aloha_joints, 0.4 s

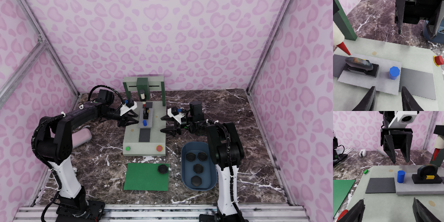R joints 17 124 74 16 -76 -33, 396 -10 126, -10 99 -13, 100 10 -2, 68. L joints -5 109 76 -28 50 53, 417 135 127, 22 -80 -56, -96 -29 3, 39. Camera -123 -116 898, 62 10 -78, 12 -99 -3
[-0.084, 1.900, 1.322, -0.493, 0.875, 0.931, 0.41, 0.296, 2.166, 1.290, 0.276, -1.324, -0.578, 0.72]

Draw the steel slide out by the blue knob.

[-0.103, 2.048, 1.440, -0.587, 1.022, 1.131, 0.42, 0.296, 2.166, 1.290, 0.276, -1.324, -0.578, 0.72]
